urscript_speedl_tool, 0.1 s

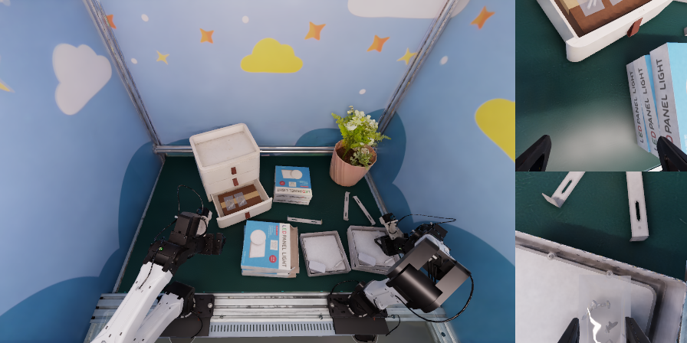R 521 838 352, -14 83 54, 97 1 24, 37. L -157 748 314, 32 81 49, 95 -26 -19, 92. Camera 897, 1 76 65, 100 -1 0

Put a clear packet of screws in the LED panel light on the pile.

speedl(in_tool([0.000, 0.000, 0.000, 0.00, 0.00, 0.00]), a=5) # right
rq_move(216) # right
speedl(in_tool([0.000, 0.000, 0.000, 0.00, 0.00, 0.00]), a=5) # left
rq_move(0) # left
